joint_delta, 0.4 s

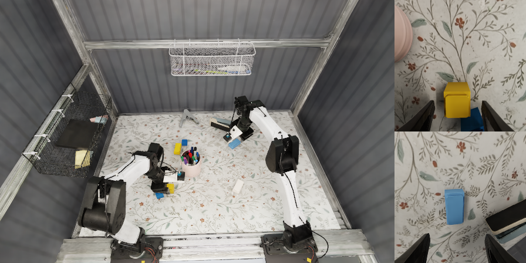R joints 14 141 136 -76 -3 -111, 494 -164 83, 13 10 -99, 80 58 16, 68. L joints -13 89 52 -51 20 81, 238 193 50, -5 -34 -94, -100 8 2, 57. Camera -128 60 889, 63 -1 -77, -3 -100 -1

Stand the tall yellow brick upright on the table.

R500500500500500500499 L490510470560496485499
